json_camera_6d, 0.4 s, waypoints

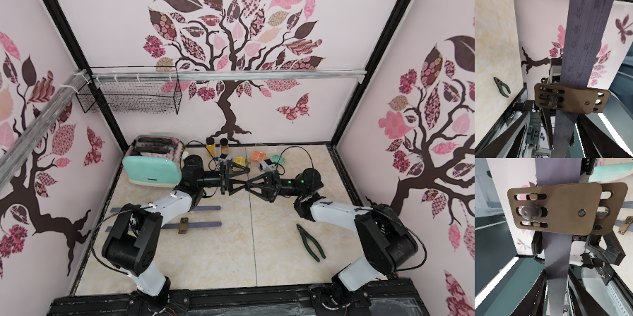R 43 91 731, -99 -6 -13, -14 68 72, 27. L 29 68 774, 100 -4 6, 1 -74 -67, 65. Camera 889, 2 -67 -74
{"right": {"position": [0.043, 0.091, 0.731], "rotation": [-0.045, -0.729, 0.683, -0.138, 0.682, 0.718], "gripper": 0.027}, "left": {"position": [0.029, 0.068, 0.774], "rotation": [-0.072, -0.674, 0.736, 0.011, -0.738, -0.675], "gripper": 0.065}}

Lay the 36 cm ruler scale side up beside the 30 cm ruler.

{"right": {"position": [0.042, 0.091, 0.731], "rotation": [-0.045, -0.730, 0.681, -0.139, 0.680, 0.720], "gripper": 0.000}, "left": {"position": [0.030, 0.061, 0.761], "rotation": [-0.050, -0.718, 0.694, 0.003, -0.695, -0.719], "gripper": 0.066}}
